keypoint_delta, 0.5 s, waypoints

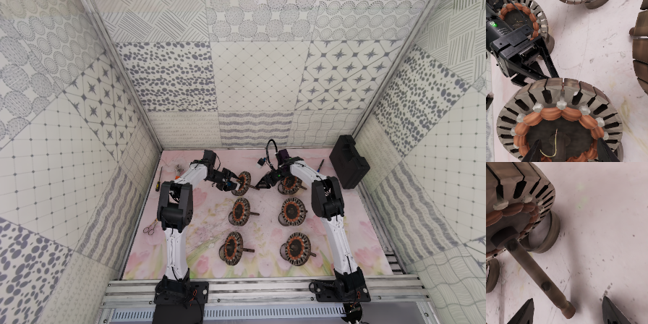R 85 874 564, -78 62 -7, 37 55 75, 56. L -33 816 530, 81 59 5, -38 59 -71, 49. Camera 906, 0 77 63, 100 0 0

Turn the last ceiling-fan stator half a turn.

R504478495499496492499501500 L474484503502500508499492515
